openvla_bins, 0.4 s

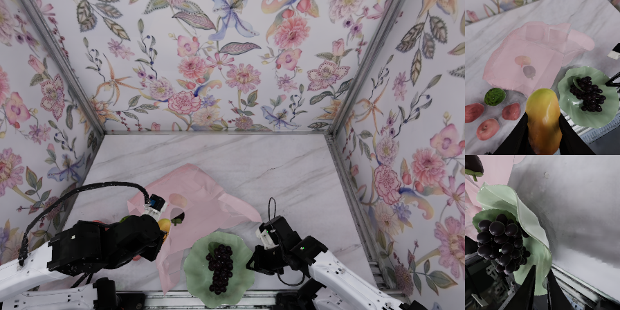R 59 351 775, -61 51 61, 79 42 45, 15. L -203 213 682, 25 6 97, 91 33 -26, 37. Camera 884, 1 -64 -77

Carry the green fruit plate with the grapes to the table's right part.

128 128 128 127 129 129 0 128 128 128 128 128 128 88
